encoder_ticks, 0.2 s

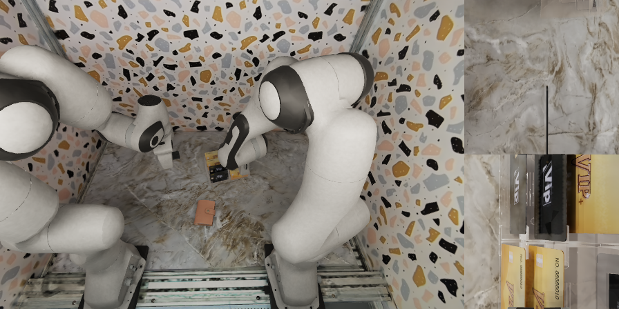R joints 24 15 0 -150 -3 168 -34, 407 -126 89, 6 2 -100, 96 26 7, 5. L joints 0 -7 -21 -158 0 155 99, 377 166 179, 7 2 -100, -96 -26 -7, 1. Camera -208 -72 868, 65 -3 -76, -2 -100 2
2317,2215,2046,345,2014,3961,1665,5,2048,1968,1805,249,2045,3808,3174,1

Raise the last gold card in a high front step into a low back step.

2317,2226,2039,337,2006,3992,1662,8,2048,1968,1805,249,2045,3808,3174,0
